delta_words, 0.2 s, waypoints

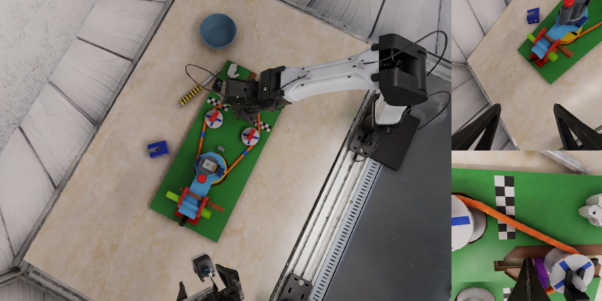R 56 815 245, -19 97 16, 44 -6 89, 0. L -52 630 -201, -42 83 37, 89 29 34, 79. Camera 845, 0 99 13, 100 0 0

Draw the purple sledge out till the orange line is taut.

R right 5 up 12 away 8 tipaway 1 cw 1 L right 0 open 1
